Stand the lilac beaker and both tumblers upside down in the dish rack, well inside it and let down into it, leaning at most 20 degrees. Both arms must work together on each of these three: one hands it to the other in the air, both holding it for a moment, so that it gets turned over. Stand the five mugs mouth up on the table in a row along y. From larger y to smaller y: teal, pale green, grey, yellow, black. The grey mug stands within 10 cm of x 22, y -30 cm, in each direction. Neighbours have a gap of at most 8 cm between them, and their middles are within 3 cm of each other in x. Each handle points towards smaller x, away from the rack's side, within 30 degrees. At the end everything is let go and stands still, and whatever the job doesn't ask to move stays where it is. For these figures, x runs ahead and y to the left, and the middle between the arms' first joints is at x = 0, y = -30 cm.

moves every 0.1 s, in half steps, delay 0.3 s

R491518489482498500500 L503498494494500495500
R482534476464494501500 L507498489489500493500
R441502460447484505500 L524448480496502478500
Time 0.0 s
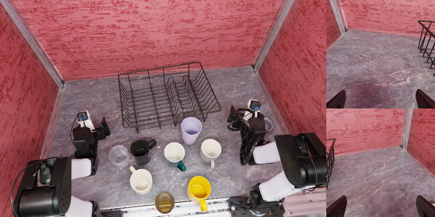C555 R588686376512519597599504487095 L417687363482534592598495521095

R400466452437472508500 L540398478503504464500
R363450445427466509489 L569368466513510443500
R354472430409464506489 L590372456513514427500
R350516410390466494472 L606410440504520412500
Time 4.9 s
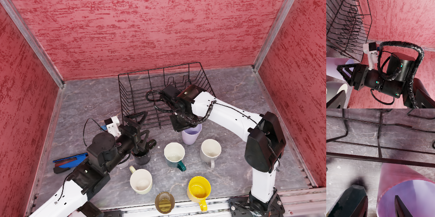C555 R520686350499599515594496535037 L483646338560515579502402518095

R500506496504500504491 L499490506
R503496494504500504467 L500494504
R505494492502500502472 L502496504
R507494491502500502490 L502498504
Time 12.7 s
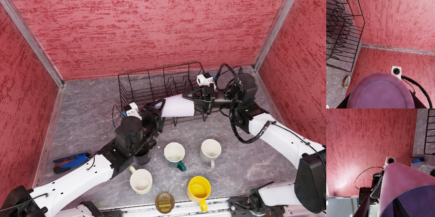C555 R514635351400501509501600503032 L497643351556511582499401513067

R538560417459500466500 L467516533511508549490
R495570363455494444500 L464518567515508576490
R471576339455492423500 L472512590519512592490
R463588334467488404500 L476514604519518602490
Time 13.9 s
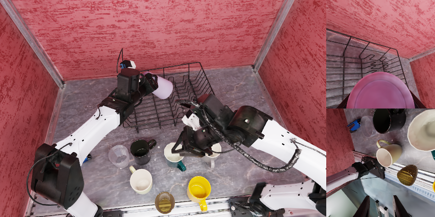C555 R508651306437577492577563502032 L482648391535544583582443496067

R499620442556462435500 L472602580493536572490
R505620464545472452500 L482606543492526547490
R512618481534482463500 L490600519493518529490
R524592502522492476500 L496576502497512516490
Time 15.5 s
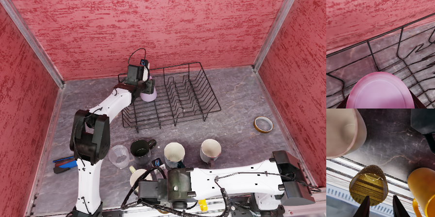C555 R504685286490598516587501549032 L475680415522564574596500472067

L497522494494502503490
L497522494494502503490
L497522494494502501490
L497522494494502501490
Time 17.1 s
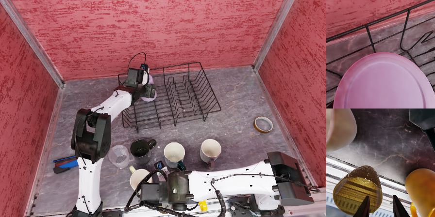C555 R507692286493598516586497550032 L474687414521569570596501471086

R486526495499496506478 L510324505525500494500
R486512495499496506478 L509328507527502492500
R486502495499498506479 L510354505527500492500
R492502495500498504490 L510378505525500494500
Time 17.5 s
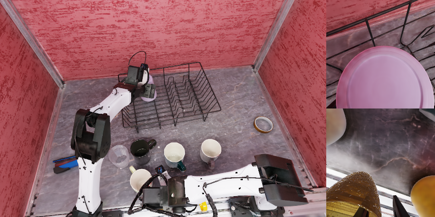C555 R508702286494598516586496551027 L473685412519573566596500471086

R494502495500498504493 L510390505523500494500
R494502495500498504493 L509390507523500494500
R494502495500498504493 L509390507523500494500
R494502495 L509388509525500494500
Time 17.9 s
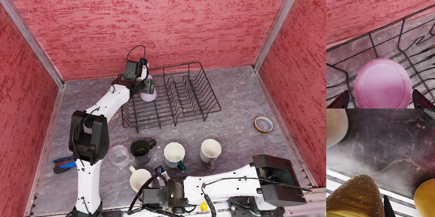C555 R507703286493598517586497551008 L473679412520571567596501471086

R494502495 L509394507523500494500
R496500496 L505414507519500494500
R500498496498498502493 L501450506512500497500
R504472496496500500493 L502492504
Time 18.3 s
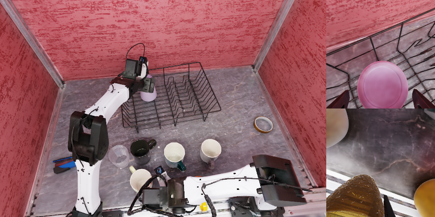C555 R507703286493598517586497551008 L473673412520569569596501471086

R508444497 L502516502
R501394508485510513493 L502520502
R488344521475520530493 L502518502
R477320548463534555493 L502520502
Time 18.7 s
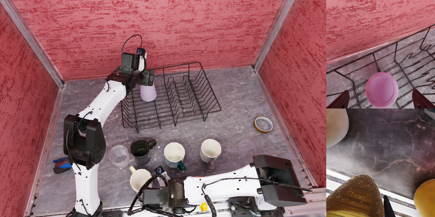C555 R507702286494598517586496551008 L474662413522563575596501471086

R479320572455544568493 L502520502
R488348583453544578493 L502520500
R482364583452540584493 L500520500
R472376586457534596494 L500520498
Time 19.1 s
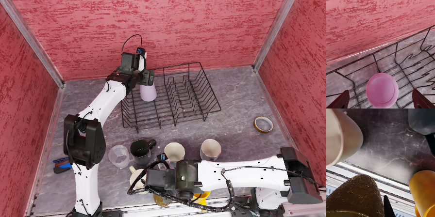C555 R505681293475597507591521536008 L474662413522562575596501471086

R467380591460530603494 L502516496494500499500
R462376603471522612494 L508480479496496482500
R459360613485516621494 L514442461499490464500
R462348623506504627494 L520412419500486434500
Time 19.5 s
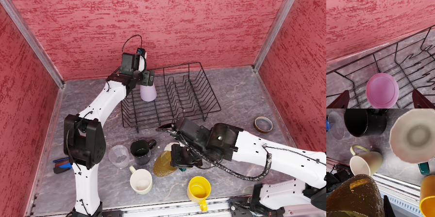C555 R506668308446584501584554507008 L474663413522563575596501471086

R468334632524498631494 L527368386506482410500
R474356630541492618494 L535350363508482394500
R482386631550488605494 L541352361509484384500
R489436599543488578494 L543384359499490381505
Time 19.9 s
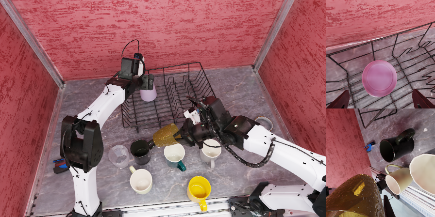C555 R505661328414550507549586483008 L473666406525565572597486479086

R497472572537490558494 L543412357489496382505
R504466541532490541494 L544424355481502384506
R501444508531490531494 L544422349479506384500
R501418494532490525494 L542424349474512387500
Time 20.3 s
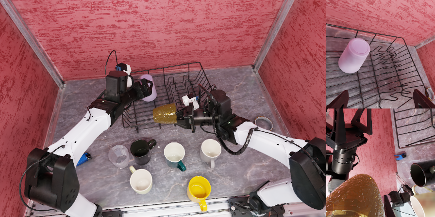C555 R501658346402517513516598488008 L475653382544547576580441490089

R501424492530490521494 L538428349472516391500
R503440492523492514494 L533438366473518407500
R503448494519494512494 L529448380473520421500
R501454494517496510494 L524456414481518442500
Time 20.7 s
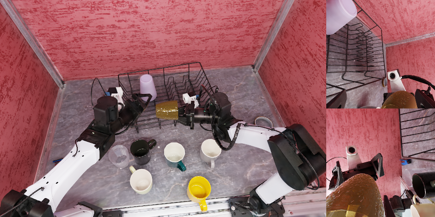C555 R501660351401506513505600493008 L480649356565526572534406503093

R500460498515498509494 L520466440488516461500
R502466500511500507494 L513472465494512475500
R500480502506500505494 L510476477497510486500
R500490504 L508476483501508490500
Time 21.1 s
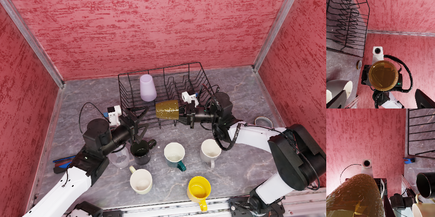C555 R501657349401503510502600498008 L482646342574513566506401512093

R500496504 L507478485503508492500
R500500504 L507478485505506494500
R500502504 L507478485505506494500
R500502504 L505482488504506496500
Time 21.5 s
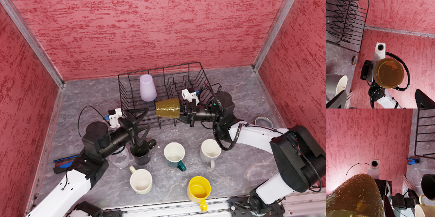C555 R501653349400499509500600502008 L483645340575511565501401516093

R500504504 L503488494
R502504502 L502496498
R502506502
R500506502
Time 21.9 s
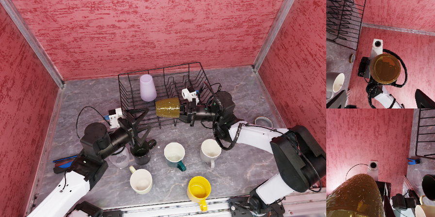C555 R501653349400499509499600503008 L484643339577508563499401514093

R500506502
R500506500
R500506500
R500506500
R500504500
R500504500
R500504500
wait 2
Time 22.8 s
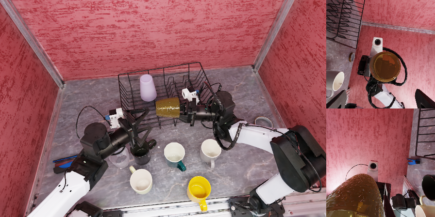C555 R501653349400499509499600502008 L484643338578508562499401514093

hold
L503496506
L509494511500496500500
L526486523
L543478532504498498500
L552480545
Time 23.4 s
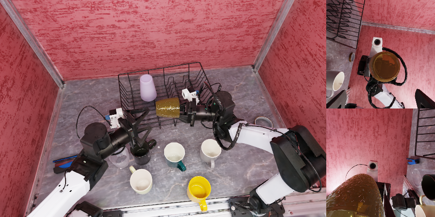C555 R501653349400500509500600502008 L484643339578508562499401514093

L551486553504496498500
L547492553502496498500
L545492550502496496500
L531490535504496496500
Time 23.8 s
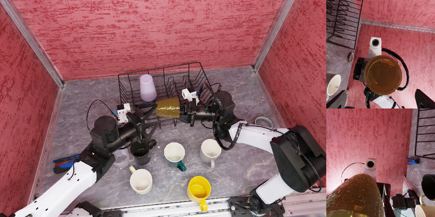C555 R501653349400500509500600502008 L491642343579509561500401515093

L520490522
L509488511
L505488507
L504492504500498498460
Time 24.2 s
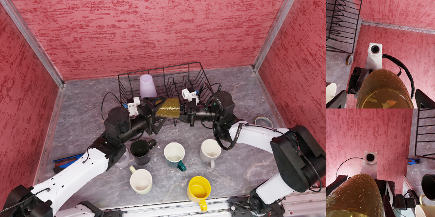C555 R501653349400500509500600502008 L498643351578510561500401515093

L504494502500498498460
L504496502500498500460
L504494502500498498460
L504494502500498498460
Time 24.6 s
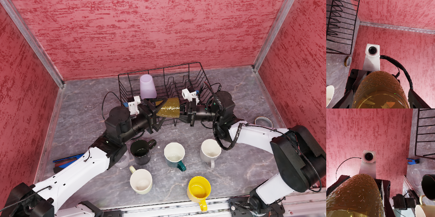C555 R501653350400499510500600502008 L499642351578509562500401514067

L502494502500498498460
L502494502
L500494502
L500494502
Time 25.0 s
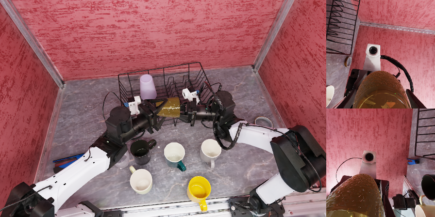C555 R501653350400499509500600502008 L499642351578509562500401514067

L500494502
L500494500
L500494500
L500494500
L500496500
L500496500
L500496500
L500496500
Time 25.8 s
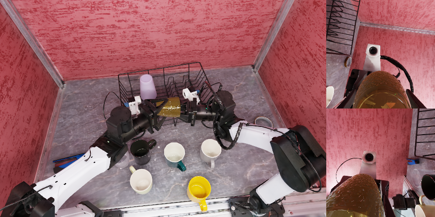C555 R501653350400499510500600502008 L499642351577509563500401514067

L500496500
L500496500
L500496500
L500496500
L500496500
L500496500
L500496500
L500496500
L500496500
L500496500
hold
L500496500
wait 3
L500496500
R500500500500500500526 L500498500
R500500500500500500526
R504500496500498500519
R511502493 L498518498499500508490
R541504494 L490524499501500512490
R570506499496494498500 L482528498501500516490
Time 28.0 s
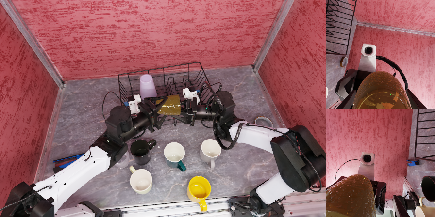C555 R501653351401499511500600502032 L499640352577506563496401514067

R597498493488516495500 L474540516510500541490
R608486488479538492500 L469548533516500564490
R603476451475560492500 L477554554524504589490
R599474431473578489500 L488568565524508605490
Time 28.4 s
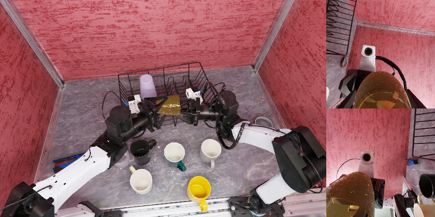C555 R509653352401500514500600500032 L498641352577507563500401512067

R589486426473580491540 L491594570519514616490
R580502435473576491540 L486612567517518622490
R557526467472556493540 L476620564515526624490
R541542488473540491523 L472622560513532624490
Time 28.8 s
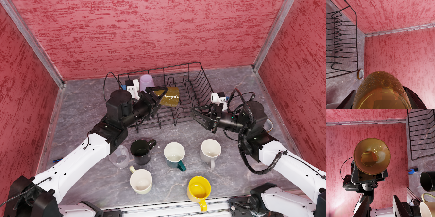C555 R523641339410500544500600499051 L498638364572522565535407493067

R525554510475526492514 L471626556509540623490
R515544509481516492500 L471628552505546621490
R509528507488510497500 L469640549501554619490
R504518502492504499500 L467650547497558614490
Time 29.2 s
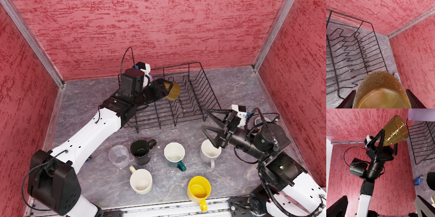C555 R529638332421501561499600496093 L499644377563545564571433478067

R502512500 L468670541495554600490
R500510498 L471682535492548586490
R500508498 L471680509486534563490
R500504498 L472666495486524545490
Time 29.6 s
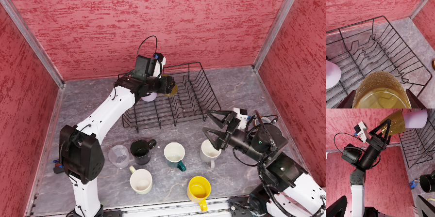C555 R530641333424507565501600491094 L500656392549566558586475455067

L472634481485514529490
L474614477488508521490
L476600480488504517490
L476592480487504515490
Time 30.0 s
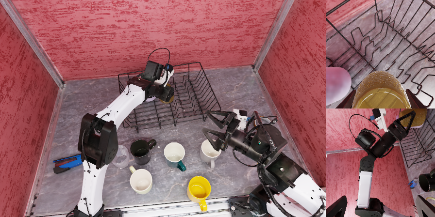C555 R530642333425508565501599489094 L499678398539577550581497442067

L478584480487504515490
L476580478487502513490
L476574474485502513490
L474572473483502514490
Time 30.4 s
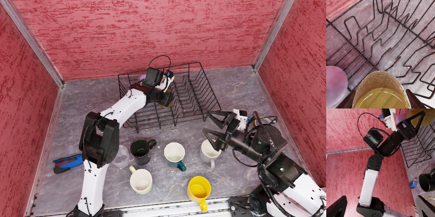C555 R530642333425508565500599489094 L499685398538578550580499440067

L474564473483502514490
L474560473483502514490
L474558473485502515490
L474556473485502515490
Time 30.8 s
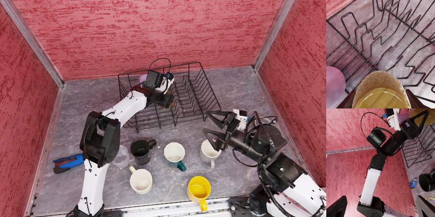C555 R530642333424508565500599489094 L499688398538578550580499440067

L474556473485502515490
L475558472483502514490
L477554472483502512490
L480544476485500511490
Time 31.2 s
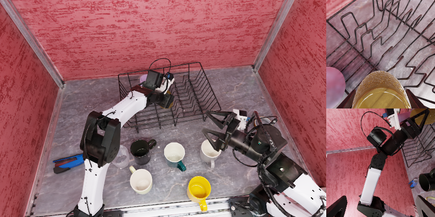C555 R530642333424508565500599489094 L499688398538578550580500440067

L488526483489500507490
L493514487494500503490
L493514487494500503490
L493514487494500503490
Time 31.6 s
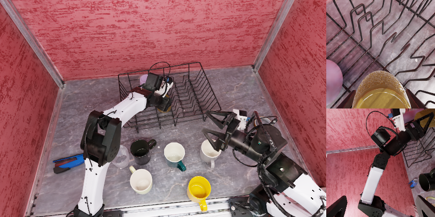C555 R530642333424508565500599489094 L497693396535581547580500439067

L493514487494500503490
L493514487494500503490
L493514487494500503490
L493514487494500503490
L497506494498500502520
L498500500500500500520
L498500500500500500518
L507482509
L511450515509500495500
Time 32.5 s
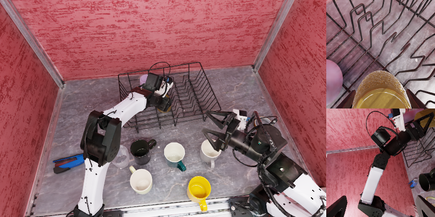C555 R530642333424508565500599489094 L496695395534582546580500439076

L509428513509500495500
L507392511511498493500
L507356515515498489500
L483348488513490489500
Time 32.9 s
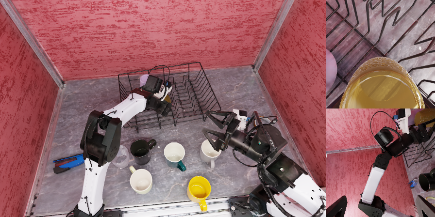C555 R530642333424508565500599489094 L494698392531586540580499440085

L458348460511482491500
L429372423505472494500
L411406399496466498500
L404438389488464499484
